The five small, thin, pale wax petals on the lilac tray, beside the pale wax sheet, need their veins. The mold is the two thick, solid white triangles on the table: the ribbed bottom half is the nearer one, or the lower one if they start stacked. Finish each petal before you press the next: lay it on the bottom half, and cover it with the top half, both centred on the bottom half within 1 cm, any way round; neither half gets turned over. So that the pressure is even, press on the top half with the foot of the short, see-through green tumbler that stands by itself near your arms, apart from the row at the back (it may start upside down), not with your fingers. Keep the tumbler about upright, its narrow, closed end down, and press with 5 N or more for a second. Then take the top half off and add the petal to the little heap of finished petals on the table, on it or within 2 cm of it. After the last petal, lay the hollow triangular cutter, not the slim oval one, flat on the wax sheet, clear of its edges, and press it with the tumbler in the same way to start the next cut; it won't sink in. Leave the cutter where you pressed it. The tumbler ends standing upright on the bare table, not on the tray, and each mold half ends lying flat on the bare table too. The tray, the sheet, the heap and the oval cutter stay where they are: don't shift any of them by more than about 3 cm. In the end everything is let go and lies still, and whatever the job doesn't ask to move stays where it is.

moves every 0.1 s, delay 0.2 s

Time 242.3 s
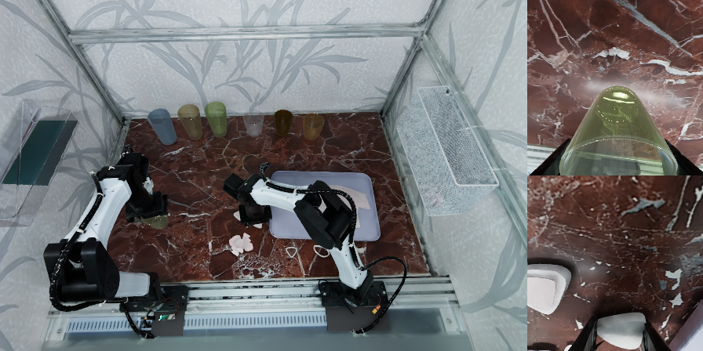C560 R498743343500600498598500517037 L419716337501600498597500523072

R500487499
R501475500
R494468503
R486462508
R473469514
R470482515
R472496511498500498490
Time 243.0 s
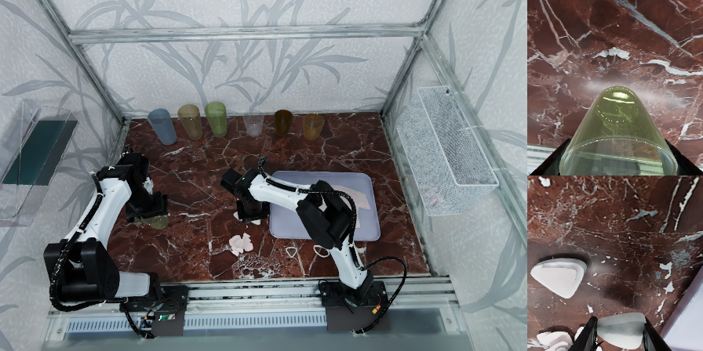C560 R493733347497600500598503518037 L419716337501600498597500523072

R483502503497500496490
R488501501498501497490
R489499502
R488499504
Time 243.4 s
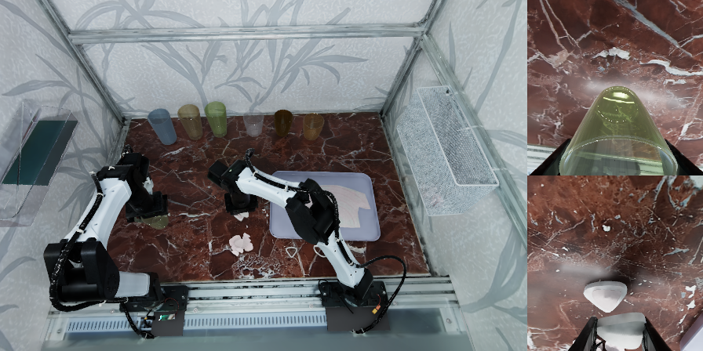C560 R486735350500600498598500519037 L419716337501600498597500523072

R491503503
R495505500
R497505499
R497505500
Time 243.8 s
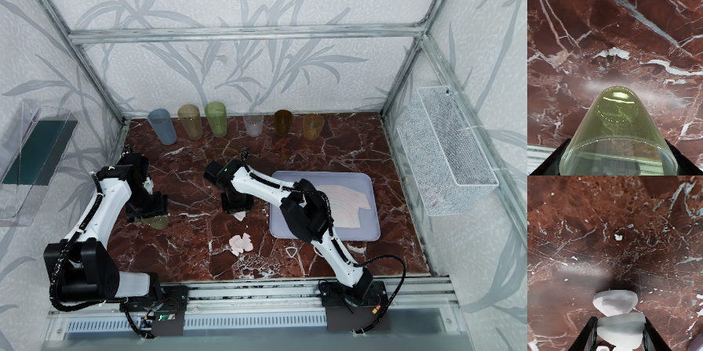C560 R484737351501600498598500519037 L419716337501600498597500523072

R497504500
R497507499
R498509499
R498508499
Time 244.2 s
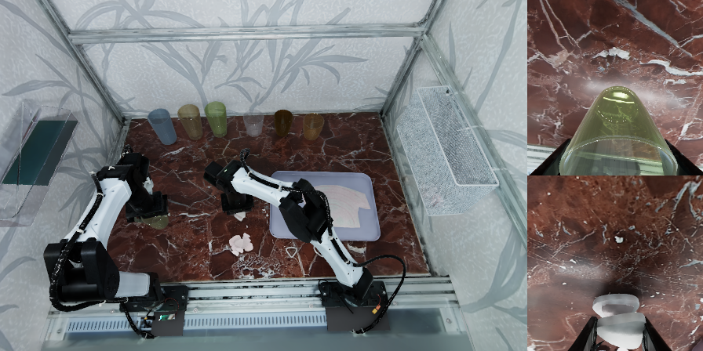C560 R484738351500600498598500518037 L419716337501600498597500523072

R498506499
R497503499
R497501499
R498501499
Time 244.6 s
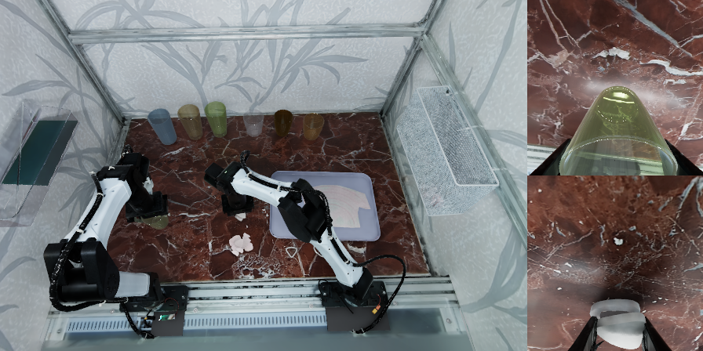C560 R484739351500600498598500518037 L419716337501600498597500523072

R498501499
hold
hold
hold
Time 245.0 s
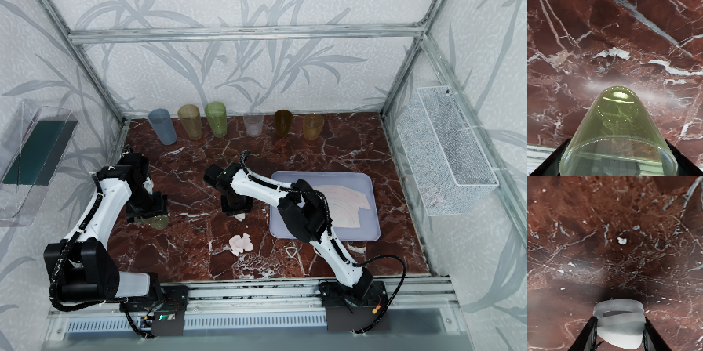C560 R483740350500600498598500518037 L419716337501600498597500523072

hold
hold
R500501501500500500523
R500503501500500500523
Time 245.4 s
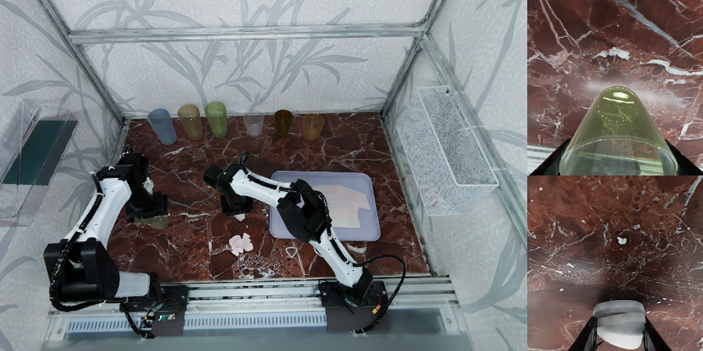C560 R483740350500600498598500517037 L419716337501600498597500523072

R500503501500500500516
R500503500
R501502500
hold
